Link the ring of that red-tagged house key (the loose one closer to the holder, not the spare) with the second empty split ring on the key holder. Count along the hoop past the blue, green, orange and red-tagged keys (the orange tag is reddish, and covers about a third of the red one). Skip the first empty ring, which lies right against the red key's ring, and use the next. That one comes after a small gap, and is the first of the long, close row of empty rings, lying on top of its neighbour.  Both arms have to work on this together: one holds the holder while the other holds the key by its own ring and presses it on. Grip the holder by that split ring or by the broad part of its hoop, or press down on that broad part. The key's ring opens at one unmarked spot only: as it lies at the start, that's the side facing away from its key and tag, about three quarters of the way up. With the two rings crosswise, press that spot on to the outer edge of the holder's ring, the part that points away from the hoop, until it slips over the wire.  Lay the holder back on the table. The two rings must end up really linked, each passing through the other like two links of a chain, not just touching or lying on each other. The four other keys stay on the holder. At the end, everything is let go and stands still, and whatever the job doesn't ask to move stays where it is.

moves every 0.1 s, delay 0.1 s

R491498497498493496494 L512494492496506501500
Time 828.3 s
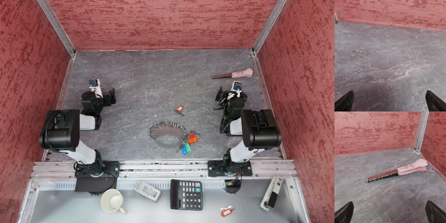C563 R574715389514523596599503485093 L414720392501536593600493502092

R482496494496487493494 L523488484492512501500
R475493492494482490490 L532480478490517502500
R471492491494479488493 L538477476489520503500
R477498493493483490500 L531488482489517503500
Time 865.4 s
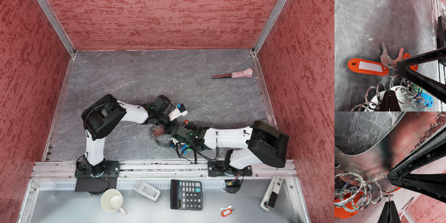C563 R521733343502578562451446569001 L512735342578561484522449417001

L502497502
L502497502
L502497502
L502497502
L502497502
R499501499 L502497502
R498502498 L502497502
R497502498 L502497502
R496502498 L502497502
R495503497 L502497502
R495503496 L502497501
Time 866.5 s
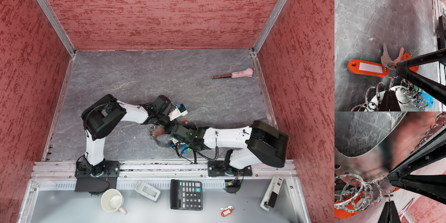C563 R520734343501579561451447570001 L512735342578561484522450416001

R497502498 L502497501
R497501498 L502497501
R497501498 L502497501
R498501498 L502497501
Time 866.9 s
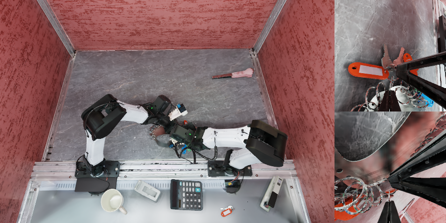C563 R519734343502579561451448570001 L512735342578561484523450416001

R498501498 L502497501
R498501498 L502497501
R498501498 L502497501
R498501498 L502497501
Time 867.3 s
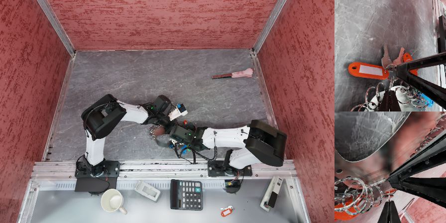C563 R519734343502579561451447569001 L512735342578561484522450416001

R498501498 L502497501
R498501498 L502497501
R498501498 L502497501
R498501498 L502497501
R498501498 L502498501
R498501499 L502497501
R498501499 L502498501
R496502498 L502498501
R495502497 L502498501
R494502497 L502498501
R493503497 L502498501
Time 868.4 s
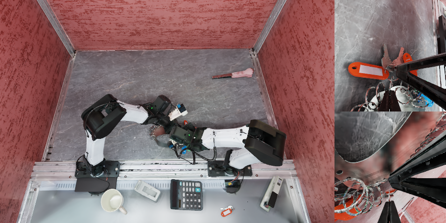C563 R519734343503578562451447569001 L512735342578561484522450416001

R493502497 L502497501
R493502497 L502497501
R494502497498499502500 L502497501
R494502497498499502500 L502497501
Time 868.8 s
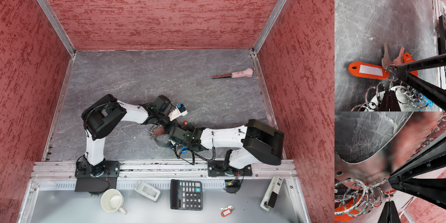C563 R519734342504578563451447569001 L512735342578561484522450417001

R494502497498498502500 L502497501
R494502497499498503500 L502497501
R494502497499498503500 L502497501
R494502497499498503500 L502497501
R494502497499498503500 L502497501
R494502497499499503500 L502497501
R494502497499498503500 L502497501
R494502497498499503500 L502497501
R494502497498499503500 L502497501
R494502497498499503500 L502497501
R494502498498498503500 L502498501
R494503498498498503500 L502498501
R495503499498498503500 L502497501
R495504499498498503500 L502498501
R495504499498499503500 L502498501
R495504499499499503500 L502498501
R495504499498499503500 L501498501
R495504499498498503500 L501498501
R495503499498498503500 L501498501
R495503499499498503500 L501498501
R495503499499499503500 L502498501
R495504499498499503500 L501498501
R495504499498499503500 L501498501
R495504499498498503500 L501498501
R495504499498498503500 L501498501
R495503499499498503500 L501498501
R495503499499499503500 L501498501
R495504500498499503500 L501498501
R495505501498499503500 L501498501
R495505501499498503500 L502498501
R495506501499498503500 L501498501
R495506501498499503500 L502498501
R495506501498499503500 L502498501
R495506500498499503500 L502498500
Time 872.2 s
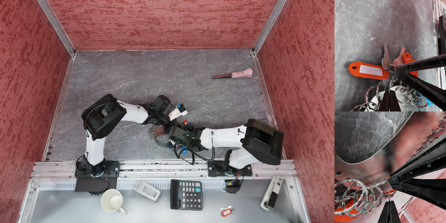C563 R519734343504578563451447569001 L512736342578561485523450417001

R495506500498499503500 L502498500
R496505500498499503500 L502498500
R496505500498498502500 L502497501
R496505500498498502500 L502497501
R496505500498499503500 L502497501
R496505500498499503500 L502497501
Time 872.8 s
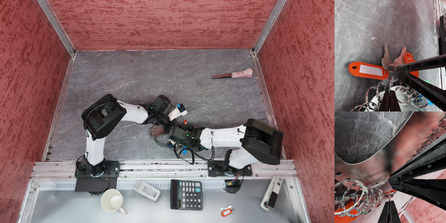C563 R519734343504578563450447569001 L512736343578561485523450417001

R496505500498499503500 L502497501
R496505500498499503500 L502497501
R496505500498499503500 L502497501
R496505500498499503500 L502497501
R496504499498499503500 L502497501
R496503498498499503500 L502498501
R496502497498499503500 L502498501
R496501496498499503500 L502497501
R496500495498499503500 L502497501
R496499494498499503500 L502498501
R495498494498499503500 L501498501
R495498494498499503500 L501498502
R495498495498499503500 L501499503
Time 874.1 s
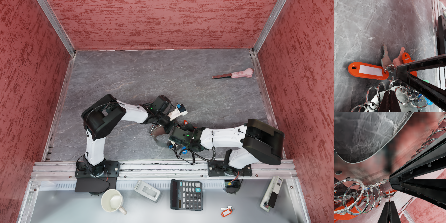C563 R519734342504578563450447569001 L512735342578560483522449417001

R495499495498499503500 L501499503
R495499496498499503500 L501499503
R495499496499499503500 L501499503
R494499497499499503500 L501499504
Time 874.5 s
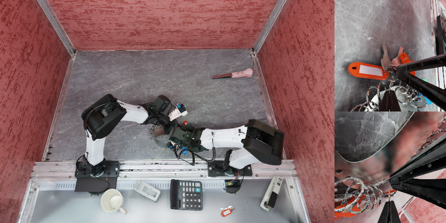C563 R519734342504578563450447569001 L512735342578560483521449417001

R494499497499499503500 L501499504
R494499497499499503500 L501499504
R494499497499499503500 L501499504
R494499497498498503500 L501499504
R494499498498498503500 L501499504
R494499498498498503500 L501499504
R494499498498498503500 L501499504
R494499498498498503500 L501499503
R494498497498498503500 L501500504
R494498497498498503500 L501501504
R495497497498498503500 L501501505
R495497497498498503500 L500502505
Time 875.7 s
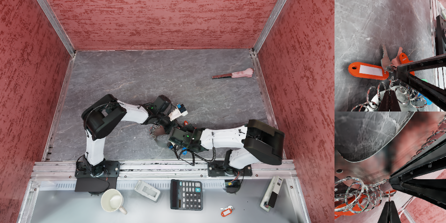C563 R520734342505578563450447569001 L513735341578560483521449417001

R495496497498498503500 L500503505
R495496497498498503500 L499504506
R494497497498498503500 L499504506
R494497497498498503500 L499505506
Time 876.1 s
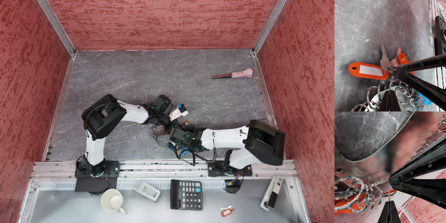C563 R520733342505578563450447569001 L513734341578559482520449417001

R494498497498498503500 L498505506
R493498497498498503500 L498506506
R493498497498498504500 L499505506
R494498497498498504500 L499505506
R493498497498498504500 L499505505
R493498497498498503500 L499505505
R493498497498498504500 L499505505
R493498497498498504500 L499505505
R493498497498498504500 L499505505
R493498497498498504500 L499505505
R493498497498498504500 L499505505
R493498497498498504500 L499505505
R493498497498498504500 L499505505
R493498497498498503500 L499505505
R493498497498498503500 L499505505
R493498497498498504500 L499505505
R493498497498498504500 L499505505
R493498497498498504500 L499505505
R493498497498498504500 L499505505
R493498497498498504500 L499505505
R494498498498498504500 L499505505
R495497498498498503500 L499505505
R497497499498498503500 L499505505
R498497499498498503500 L499505504
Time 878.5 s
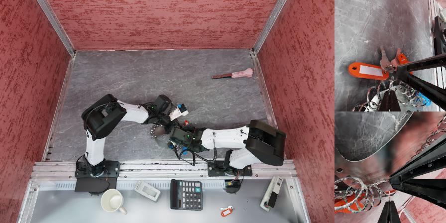C563 R520733342505577563451447569001 L513734342579559482520449416001

R498496500498498504500 L498506504
R499497499498498503500 L498507503
R498498498498498503500 L497507502
R497500497497497503500 L496509501
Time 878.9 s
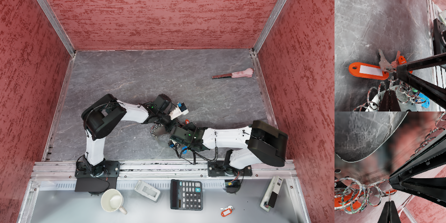C563 R521732343505577563451446569001 L514733343580558483519450416001

R497500496497497503500 L496509500
R496500496497497503500 L496509500
R496500496498497503500 L496508499
R496500496498498503500 L496508499
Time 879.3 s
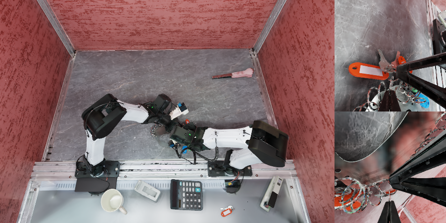C563 R521732343505577563451447569001 L514733343580557483518449416001

R496500496498498503500 L496508499
R496500496498498503500 L496508499499499503500
R496500497498497503500 L496508499
R496500497498498503500 L496508500499499503500
R496501497498498503500 L496508500
R496501497498498503500 L496508500499499503500
R496500497498498503500 L496508500500499503500
R496500497498498503500 L496508500500499503500
R496500497498498503500 L496508500500499503500
R496500497498498503500 L496508500499498503500
R496500497498498503500 L496508500499498503500
R496500497498498503500 L496508500499498503500
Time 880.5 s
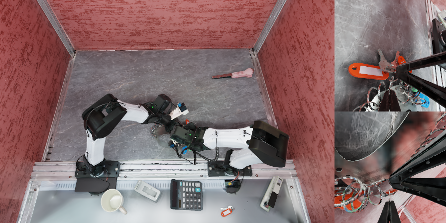C563 R521732342504578563451447569001 L514733342580557483518450415001

R496500497498498503500 L496508500499498503500
R496500497498498503500 L496508500499498503500
R496500497498498503500 L496508500499498503500
R496500497498498503500 L496508500499498503500
R496500497498498503500 L496508500499498503500
R496501498498498503500 L496507499499498503500
R495502498498498503500 L496506499499498503500
R495503499498498503500 L496505498499498503500
R495504499499498503500 L496505497499498503500
R494504500499498503500 L496504497499498503500
R494505500499499503500 L496503496499499503500
R494506500498499503500 L496501495499499503500
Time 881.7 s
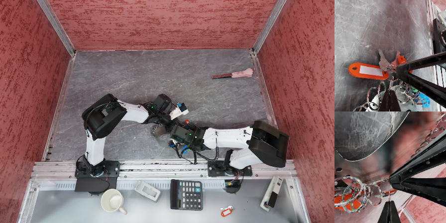C563 R521732343504578563451447569001 L514733343580558483518450415001

R493506500498498503500 L496501494499499503500
R494505499498498503500 L496500493
R494505499498498503500 L497500493
R494505498498498503500 L497500492
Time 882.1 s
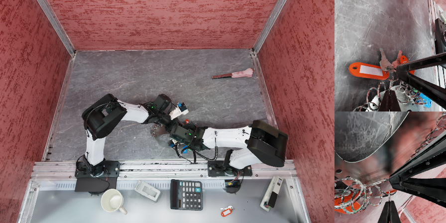C563 R521732343504578563451447569001 L514734343580558484519451415001

R494505498498498503500 L496499492
R494504498498498503500 L497499492
R494504498498498503500 L497499492
R494504498498498503500 L497499492
R494504498498498503500 L497499492
R494504498498498503500 L497499492
R494504498498498503500 L497499492
R494504498498498503500 L496499492
R494504498498498503500 L496499492
R494504498498498503500 L496499492
R494504498498498503500 L496499493
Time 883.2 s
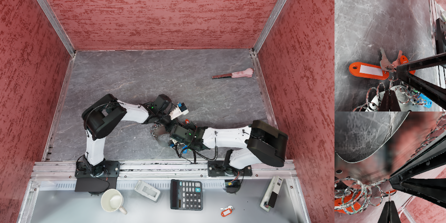C563 R521732343504578563451447569001 L514734343579559485521451415001

R495504498499498502500 L497500494
R496504499 L499500495
R498503499 L500499495
R499501499 L501498496
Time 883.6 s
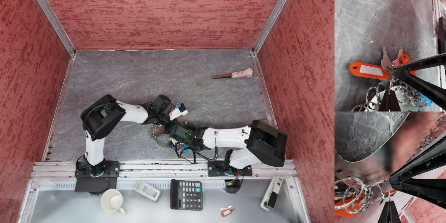C563 R519733343502579562451447569001 L512735343578561486523451416001

L502497496
L502496496
L502496496
L502496497
L502496497
L502496497
L502497497
L502497498
L502497498
L502497499
L502497498
L502497499
L502497499
L502497499
L502497499
L501497499
L501497499
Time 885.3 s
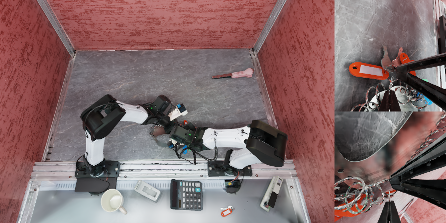C563 R519734342501579562450447569001 L512735342578561485523451416001

L502497499
L501497499
L501497500
L501498500
L502498499
L501498499
L501498500
L501498500
L501498500
L501498500
L501498500
L501498500
L501498500
hold
R501501502 L501498500
R500501502 L501497499
R500501502 L501496499
R500502502 L501495498
R500502503 L501495497
R500502503 L501494496
R500503503 L501493496
R500503503 L502492495
R501504503 L502493495
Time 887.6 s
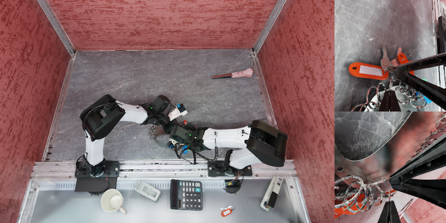C563 R519733342500579562450446568001 L512734342578561485523450416001

R501504503 L502493495
R501504503 L503493495
R502504503 L503493495
R502504503 L503493495
R502504503 L503493495
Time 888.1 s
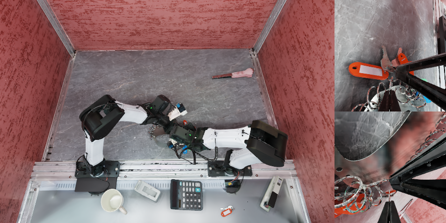C563 R518733343500578562451446568001 L511734342577562486524451416001

R503504502 L504494495
R503505502 L504494495
R504505502 L505495496500502497500
R504505502 L505495496500502497500
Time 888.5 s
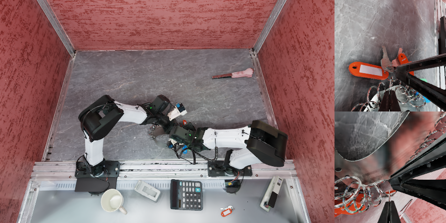C563 R518733343499578562451446568001 L511734342577563487526451417001

R504505502 L505495496500502497500
R504505502 L504495496500502497500
R504505503 L504495497501502497500
R504504503 L504495497501502497500
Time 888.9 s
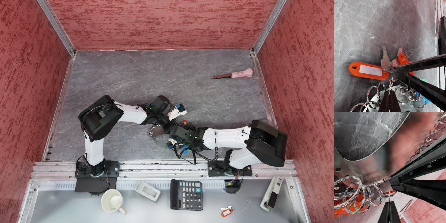C563 R518733342499578562450446568001 L511734342577563487526451417001

R504504503 L504495498501502497500
R504504503 L504495498501502497500
R504505503 L504495498501502497500
R504504503 L504495498501502497500
R504504503 L504495498501502497500
R504504503 L504495498501502497500
R505503503 L504496499501502497500
R505502502 L504498500501502497500
R506500502 L504499501501502497500
R506499502 L504500503501502497500
R507499503 L504501503501502497500
R508498505 L503501504501502497500
R509498506 L503501504501502497500
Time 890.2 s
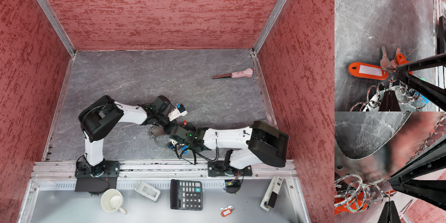C563 R519733342499579561450447568001 L512734341577562486525450417001

R510499507501503499500 L503502505
R511499508501503499500 L502502505
R511499508501504499500 L502503505
R510500508501503498500 L502503505
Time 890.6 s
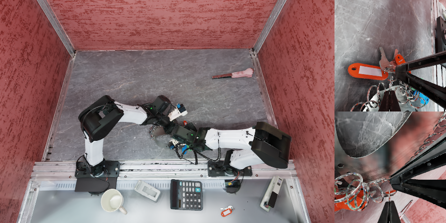C563 R519732341498580560450447568001 L512733341578561485523450416001

R510500508502504498500 L501503505
R510500507502504498500 L501503505
R510501507502504498500 L501503505
R510501507502504497500 L502504505
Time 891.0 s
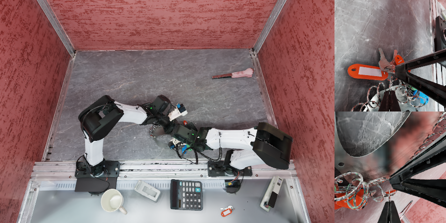C563 R519732342497580560450447568001 L512733341578560485522450416001

R510501507502504497500 L502504504
R509501507502504497500 L501503504
R509501507502504498500 L500503503
R509501507502504498500 L500503503
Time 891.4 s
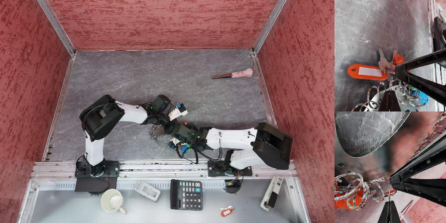C563 R520732342498580560450447568001 L512733341579559484520450416001

R509501507502504498500 L500503503
R508501508502504498500 L500502503
R508500508502504498500 L499502503
R508500507502504498500 L499502503
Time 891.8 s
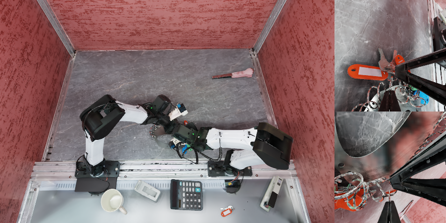C563 R520732342498580560450447569001 L513733341579559484520450416001

R508500507502504498500 L499502503
R508500507502504498500 L499502503
R508500507502504498500 L499502503
R508500507502504498500 L499502503
R508500507502504498500 L499502503
R508500507502504498500 L499502503
R508500507502504498500 L499502503
R509500508502504498500 L499502503
R510499508502504498500 L499502502
R511499508502504498500 L499502502
R512498508502503498500 L499502502
R513498508502503498500 L499502501
R514498508503504497500 L498502501
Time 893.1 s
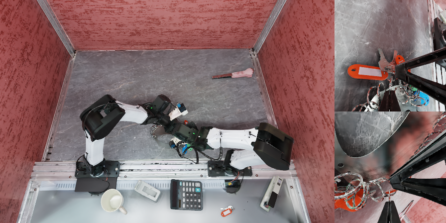C563 R520732342497580560450447569001 L513733342580559484520450415001

R513499508503504497500 L498503500
R512499507503504496500 L497503500
R512499507502504496500 L497503500
R512499507502504496500 L497503500
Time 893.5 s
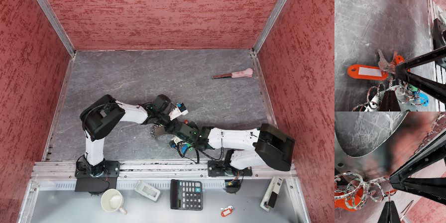C563 R520732343497580560450447569001 L513733342580558484520451415001

R512499507502504496500 L497503500
R511499506502504497500 L498503499
R511499505502503496500 L498503498
R510500503502503496500 L497503498
R509500502502502496500 L497503497
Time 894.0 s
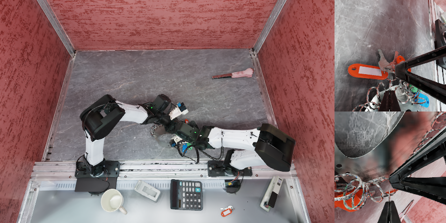C563 R521731343497580560452446569001 L513733343580559486521452415001

R509500502502502496500 L497503496
R509500502502502496500 L497504496
R508500502502502496500 L497504497
R508501501501501496500 L497504496
R508501501501501496500 L497504496498500502500
R507501501501501497500 L496504496498500502500
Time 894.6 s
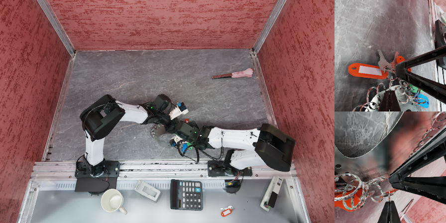C563 R521731344498579561452446569001 L514732343580559486521452415001

R506501501501501497500 L496504496498500502500
R506501501 L496504496498500502500
R505501501 L496504496498500502500
R505501501 L496504496
R505501501 L496504496
R505501500 L496504496
R504501500 L497504496
R503501500 L497503496
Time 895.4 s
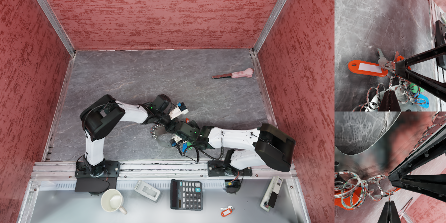C563 R522731344499579562451446568001 L514733343580559486521452415001

L497503497
L497503497
L497503497
L497503497
L497503497
L497503497
L497503497
L497503497
L497503498
L497502498
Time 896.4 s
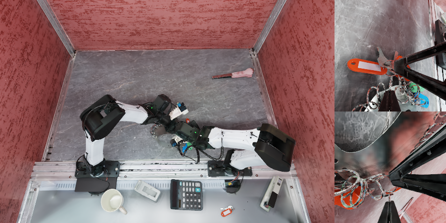C563 R522731344499579561451446569001 L514733343580559486521451415001

L497502498
L498502499
hold
R484493502502498507500 L503499507
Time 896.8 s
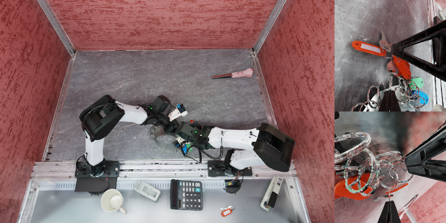C563 R529734342510581558447454572001 L512733340579559482520448417001

R475489505504498511500 L503500509503498500500
R475489506504498511500 L503500509503498500500
R477489506503498511500 L504500509503498500500
R500500500500500500500 L504500508503498500500
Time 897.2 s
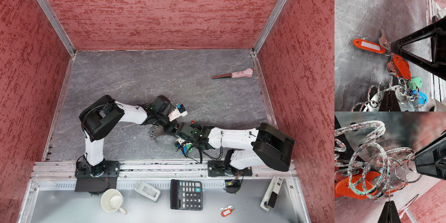C563 R527734343507580560448452571001 L512733340579559482520448417001

R500500500500500500500 L504500507503498500500
R503502499 L503501506503499500500
R502502499 L502502505
R502502499 L501502503
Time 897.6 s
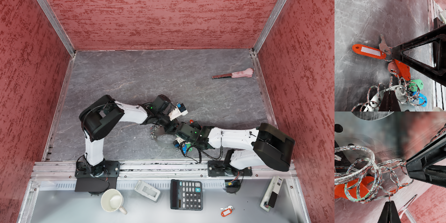C563 R527733343506580560449451570001 L513732342579559484521450416001

R502502499 L501503501
R502502499 L500503500
R502502499 L500503500
R502502499 L500503500
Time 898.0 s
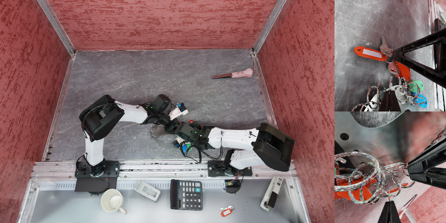C563 R527733343506580560449451570001 L513732342579559485521451416001

R502502499 L500502499
R502502499
R502502499
R502502499
R502501499
R502501499
R501500500501498504500 L499500500495500499500
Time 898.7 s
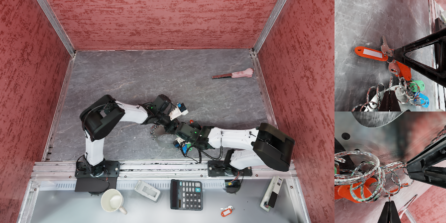C563 R527733343506580560448451570001 L513733342579559485521451415001

R500498502503495508500 L499499500491500499500
R499497502505493512500 L500498499488500499500
R495495504506491515500 L500496500485500498500
R490494505507490517500 L498495499483500499500
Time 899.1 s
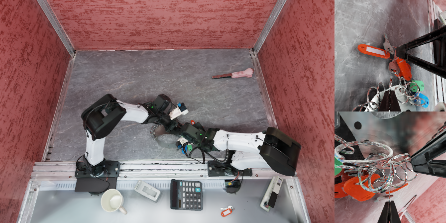C563 R529734343498578562449446566001 L514733343580557482520446418001

R487493506507490518500 L497496496481500499500
R484493505507490517500 L497497495484500500500
R482492504507490516500 L497498493488501500500
R481493502505492513500 L497498493491501501500
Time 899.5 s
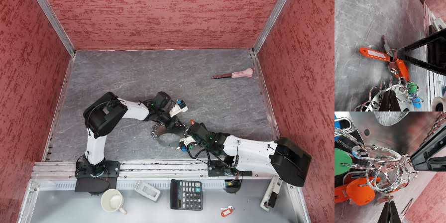C563 R528734343484574566451436560001 L514732344581554477520439424001

R481493501504495510500 L497498494492501501500
R484493502503497508500 L497498495493501501500
R488494502503498506500 L497498495493501501500
R490494502502499506500 L497499496494500501500
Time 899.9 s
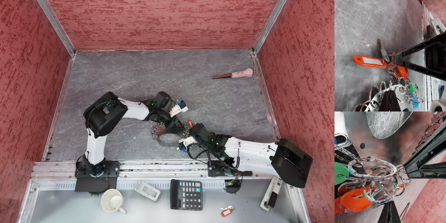C563 R526734343479572566452433557001 L514732343581554475520436426001

R491494502502499506500 L497500497496500501500
R492495502502499505500 L498501498
R492495502502499505500 L498501499
R494496501501499504500
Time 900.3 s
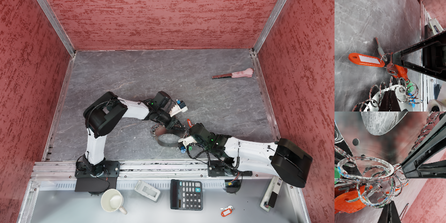C563 R525733344477571567453432556001 L513732343580553473520434428001

R496498500501499503500
R497499499
R497499500
R497498500
